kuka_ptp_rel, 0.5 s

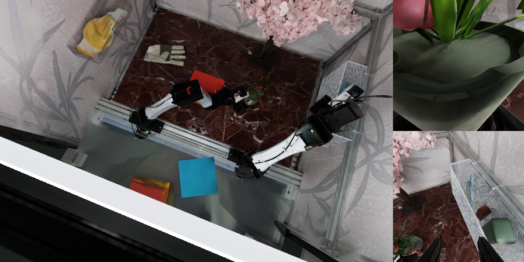R joints -37 73 117 -78 -13 -9, 245 -447 451, 78 -31 -54, -37 -93 0, 42. L joints -53 142 73 58 8 2, 338 -203 24, 45 -87 -18, -89 -46 1, 87. Camera -177 -76 1176, 19 8 -98, 36 -93 0

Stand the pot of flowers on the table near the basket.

R: GRIP(41.5)
L: PTP_REL {A1 0.27, A2 -5.25, A3 -7.96, A4 1.74, A5 0.35, A6 0.50}
L: GRIP(87.6)
